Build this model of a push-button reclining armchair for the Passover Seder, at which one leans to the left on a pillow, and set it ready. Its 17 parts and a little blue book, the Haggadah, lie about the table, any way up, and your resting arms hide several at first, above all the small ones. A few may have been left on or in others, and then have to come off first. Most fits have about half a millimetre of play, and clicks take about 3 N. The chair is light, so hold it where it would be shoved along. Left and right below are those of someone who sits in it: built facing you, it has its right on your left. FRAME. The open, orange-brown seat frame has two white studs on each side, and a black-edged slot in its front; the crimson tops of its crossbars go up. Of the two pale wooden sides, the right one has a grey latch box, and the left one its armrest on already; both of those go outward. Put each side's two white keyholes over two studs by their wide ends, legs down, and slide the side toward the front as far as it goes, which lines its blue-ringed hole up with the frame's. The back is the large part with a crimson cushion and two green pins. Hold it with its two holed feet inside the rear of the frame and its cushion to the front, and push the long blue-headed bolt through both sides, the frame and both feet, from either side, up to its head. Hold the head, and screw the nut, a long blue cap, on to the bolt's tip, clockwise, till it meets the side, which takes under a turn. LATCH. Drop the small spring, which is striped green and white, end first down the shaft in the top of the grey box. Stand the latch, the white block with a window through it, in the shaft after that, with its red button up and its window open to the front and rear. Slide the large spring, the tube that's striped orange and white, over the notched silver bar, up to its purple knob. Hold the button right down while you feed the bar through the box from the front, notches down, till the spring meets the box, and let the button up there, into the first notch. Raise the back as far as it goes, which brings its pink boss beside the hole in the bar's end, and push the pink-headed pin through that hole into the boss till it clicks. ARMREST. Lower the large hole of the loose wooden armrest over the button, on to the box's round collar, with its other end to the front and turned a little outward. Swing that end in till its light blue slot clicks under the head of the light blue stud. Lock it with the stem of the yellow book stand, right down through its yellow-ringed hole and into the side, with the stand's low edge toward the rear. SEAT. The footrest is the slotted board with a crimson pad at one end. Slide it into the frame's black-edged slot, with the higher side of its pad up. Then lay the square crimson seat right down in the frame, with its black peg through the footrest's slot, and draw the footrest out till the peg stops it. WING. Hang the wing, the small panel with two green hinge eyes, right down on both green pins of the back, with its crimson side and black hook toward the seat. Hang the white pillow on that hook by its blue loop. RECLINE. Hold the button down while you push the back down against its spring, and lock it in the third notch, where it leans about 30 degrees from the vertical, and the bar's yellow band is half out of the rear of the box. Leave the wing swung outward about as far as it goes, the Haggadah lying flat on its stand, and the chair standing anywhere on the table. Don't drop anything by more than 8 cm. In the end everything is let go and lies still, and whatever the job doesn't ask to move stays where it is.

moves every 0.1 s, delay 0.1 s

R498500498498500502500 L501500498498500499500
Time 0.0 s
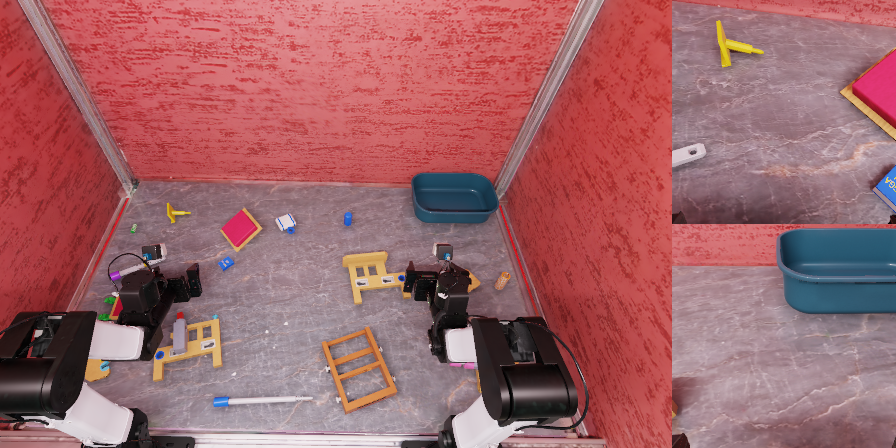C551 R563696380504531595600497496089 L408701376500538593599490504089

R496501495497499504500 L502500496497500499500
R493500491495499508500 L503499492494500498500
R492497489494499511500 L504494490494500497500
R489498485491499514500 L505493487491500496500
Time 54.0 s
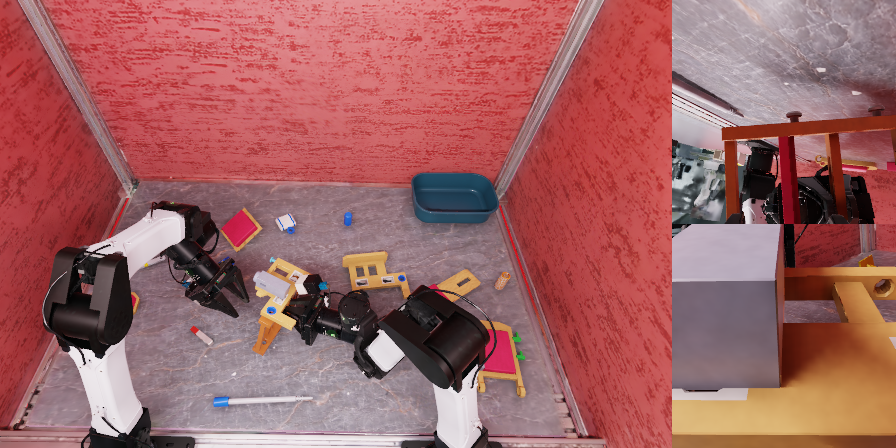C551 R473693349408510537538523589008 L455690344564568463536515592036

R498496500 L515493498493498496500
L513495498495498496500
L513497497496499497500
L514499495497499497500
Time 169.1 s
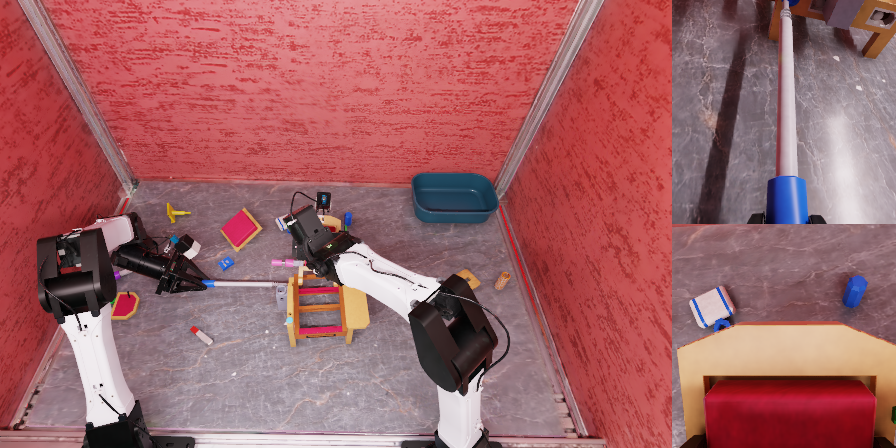C551 R496684388498566575600504499070 L427705367588545486499472404017

R505503495498499495490
R506503496498499496490
R506503497498500496490
R506503498498500497490
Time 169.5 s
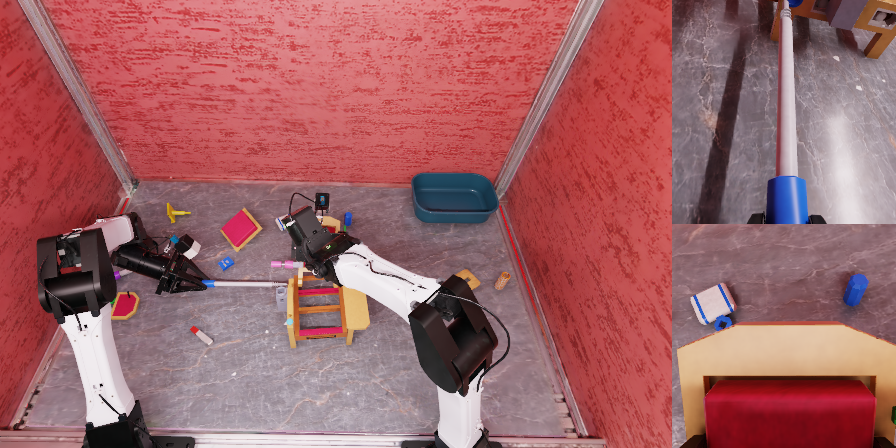C551 R495684387498566575600503500070 L427705367588545486499472404017

R506503498499500497490
R505503499
R505502499
R504502500
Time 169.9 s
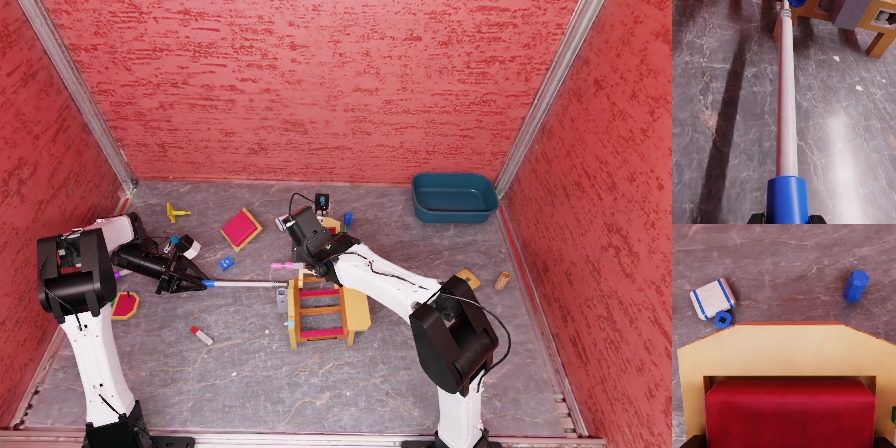C551 R495684386498567575600503501070 L427705367588545486499472404017

R504502500
R504502500
R504502500
R503502501
R503502501
R503502501
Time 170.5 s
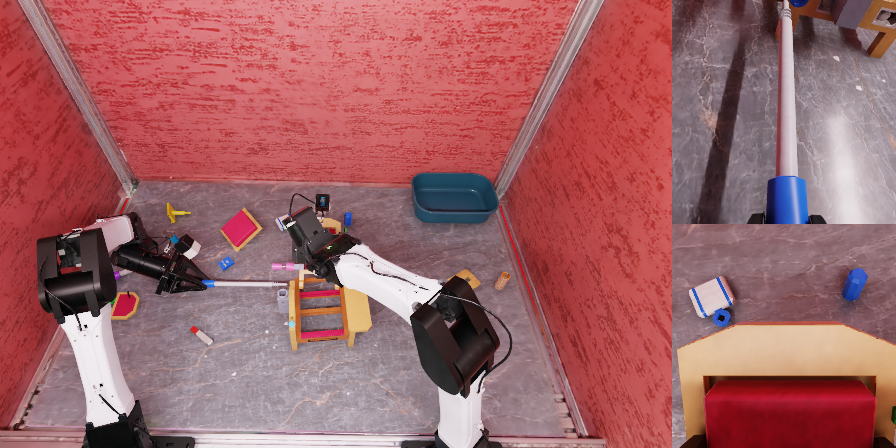C551 R496684386498567574600502501070 L427705367588545486499472404017

R502502501
R502502501
R502502501
R502502501
R502502501
R502502501
R502502501
R500499500503499499490 L499500496500498500490
R499496499506498499490 L498500493500497499490
R497494498508497499490 L499500490500496499490
R496493498510497499490 L498500491501495499490
R495493498510497499490 L498500491501495499490
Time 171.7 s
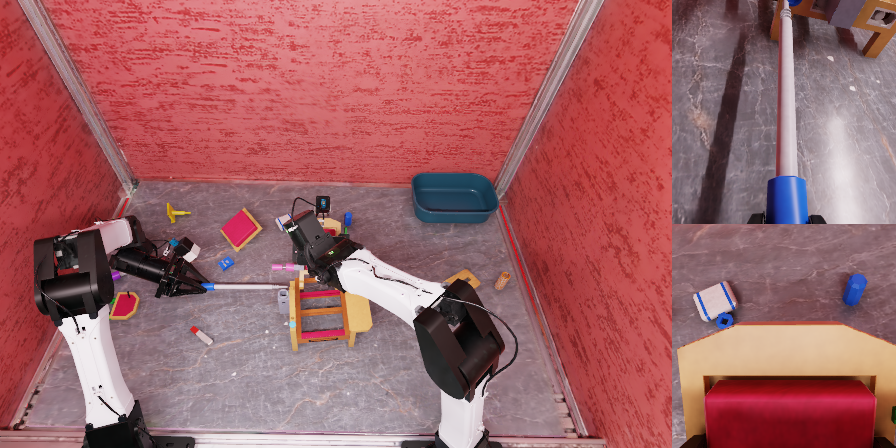C551 R496683385496563577600503502070 L427705365589545487500472404017

R495493499510497499490 L499500492502495499490
R496495501507497499490 L499501496501496499490
R496495501507497499490 L499501496501496499490
R496496501508497499490 L498502496501496499490
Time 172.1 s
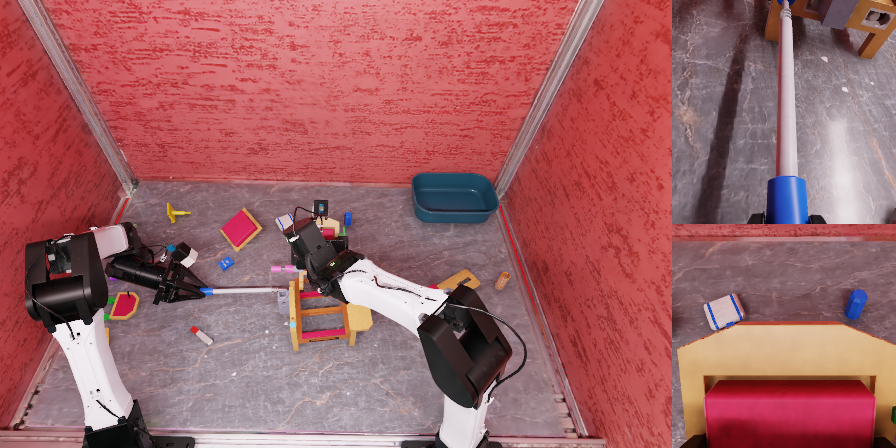C551 R495681384495557582600502505070 L427704362589545490503472404017

R496496501507498500490 L498501494501496499490
R496495501508498500490 L498500497501497499490
R495494501509498500490
R496495502507498500490
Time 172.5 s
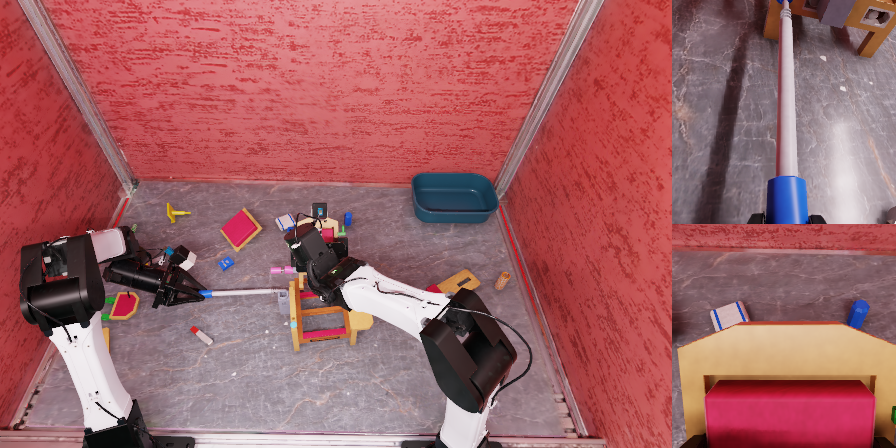C551 R495681383494553585600499508070 L427705360589545492505473404017

R494491505506500504490
R493483510507502509490
R492481510507502510490
R492481510507502510490
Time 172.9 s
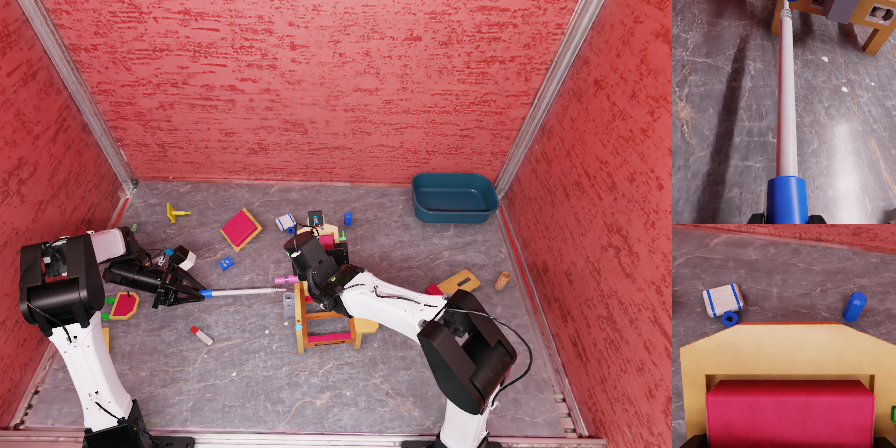C551 R495684381495553584599493511070 L427705360589544493506473404017

R492481510506503510490
R493482510506503509490
R493483509506502509490
R493483509506502509490
R493483509506502509490
R493483509506502509490
R493483509505502509490
R493484508505502508490
R493484507505502508490
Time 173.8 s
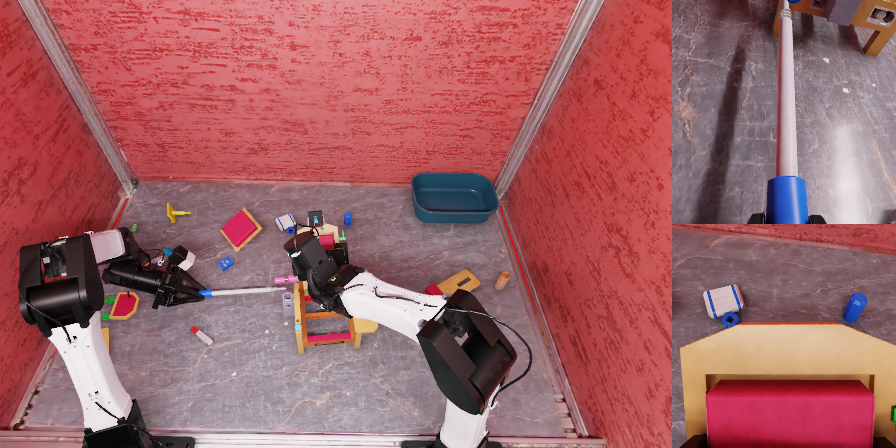C551 R495684381494553585599493511070 L427705360590544494506473404017

R492484507505501508490
R494485506504501507490
R494486505503500506490
R494487503503500506490
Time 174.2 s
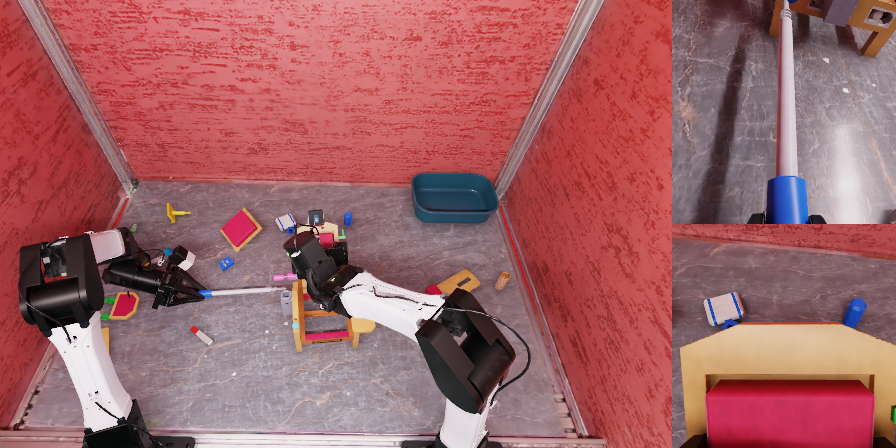C551 R495683382495551586599494510070 L427705360590544494506473404017

R494488503503500506490
R495490502502500504490
R497492501
R498494500
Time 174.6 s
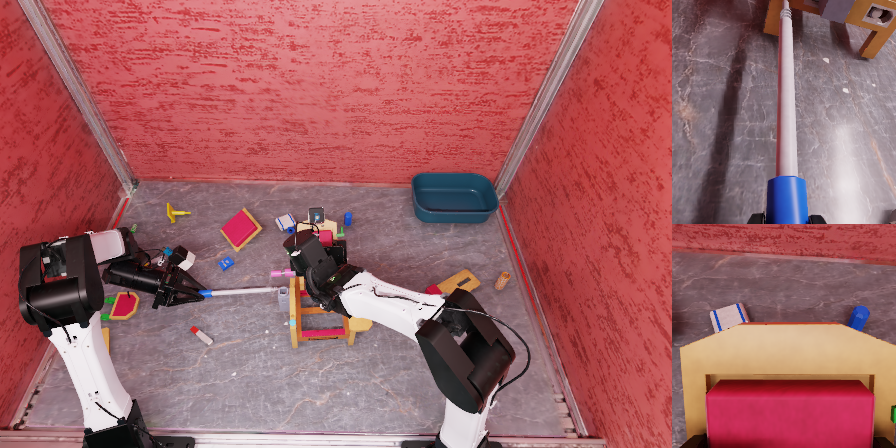C551 R494681383493549587600498509070 L427705360590544494506473404017

R500498499
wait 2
R500502499
R500504500
R499505501
R499506502
R498507502
R497508503
R496509503
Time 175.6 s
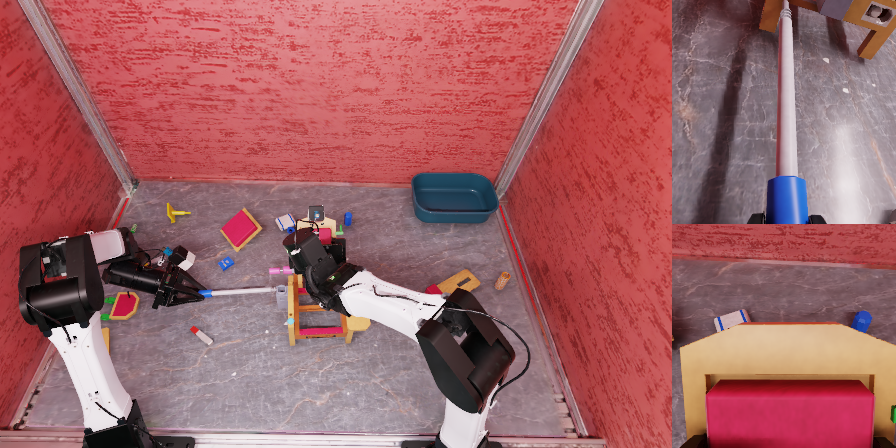C551 R493680383493548587600499509070 L427705360590544494506473404017

R496509503500500500490
R498508503
R500513502
R502516502497500497490
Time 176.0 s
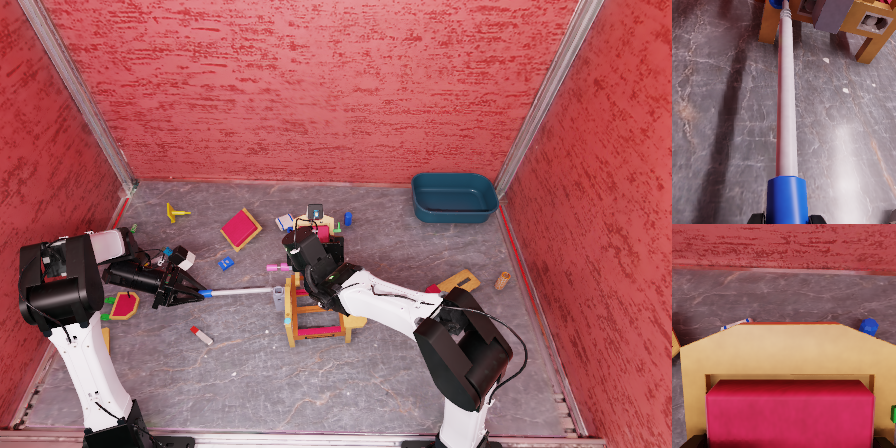C551 R492679385491546589600502509070 L427705360590544494506473404017

R503519501496500495490
R504521501496500495490
R504521501496500495490
R505521500496500495490
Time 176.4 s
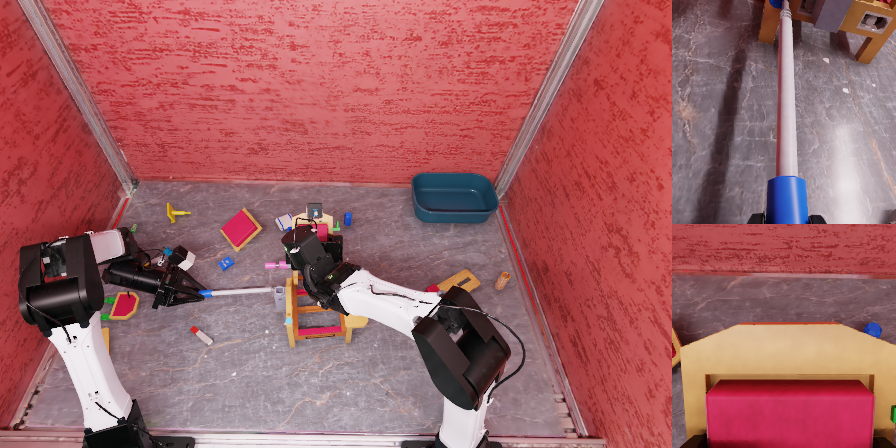C551 R491679385491545589600503509070 L427705360590544494506473404017

R505521499496500495490
R505520499495500495490
R505521498495500494490
R505521498495500494490
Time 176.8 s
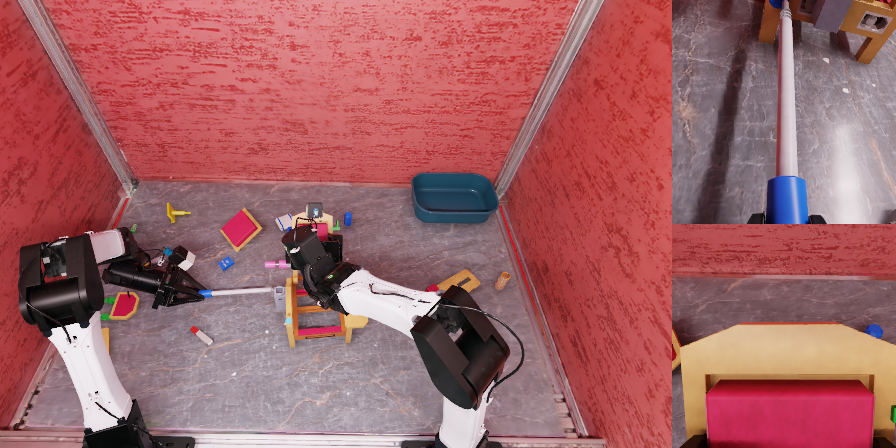C551 R491679386491544589600504508070 L427705360590544494506473404017

R505519498495500494490
R505519497495500494490
R505519497496500494490
R505518496496500495490
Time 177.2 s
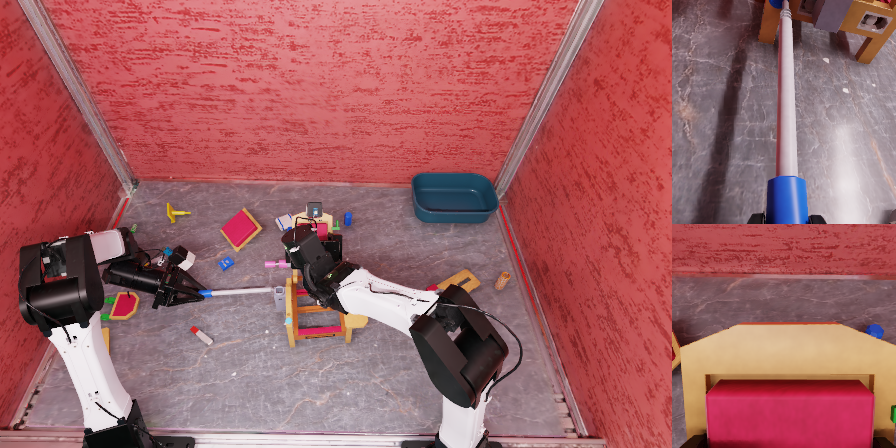C551 R491679386491545589600504508070 L427705360590544494506473404017

R505518496496500495490
R505517496496500495490
R505517496496499495490
R505516496496499495490
R505516495496499495490
R505515495496499495490
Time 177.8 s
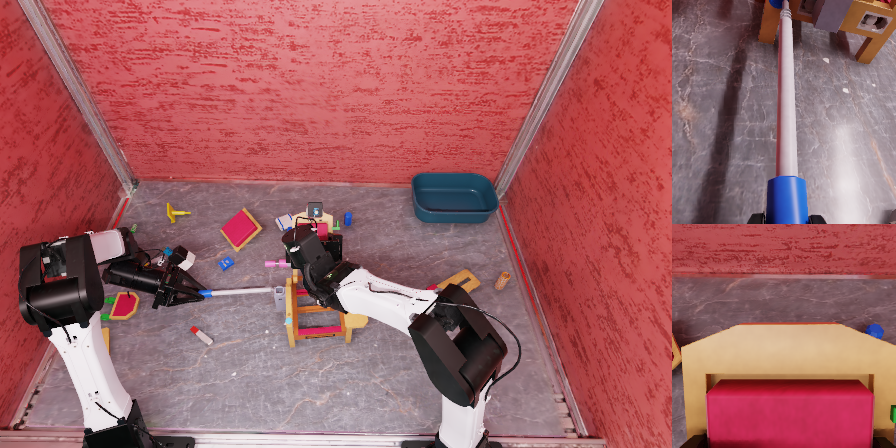C551 R491680387491545589600504508070 L427705360590544494506473404017

R505515495496499495490
R504514495496499495490
R504514495496499495490
R504514495496499495490
R504514495496499495490
R504513495496499495490
R504513495496499495490
R504513495496499495490
R504513495496499495490
R504513495496499495490
R504513495496499495490
R504513495496499495490
R503510495498499497490
R502506495499498498490
R502503495500498499490
